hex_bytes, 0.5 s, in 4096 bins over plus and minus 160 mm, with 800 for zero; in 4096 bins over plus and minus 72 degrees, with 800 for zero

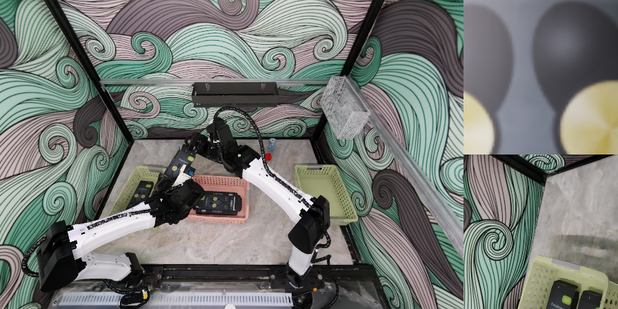R -134 533 505, -66 42 62, 64 74 19, 83. L -250 648 430, -44 25 86, 63 77 10, 70. Camera 883, 0 76 65, 100 1 0

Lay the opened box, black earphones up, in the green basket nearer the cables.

659A028EE70766B4EE1A54966A0BF15E65468404B3
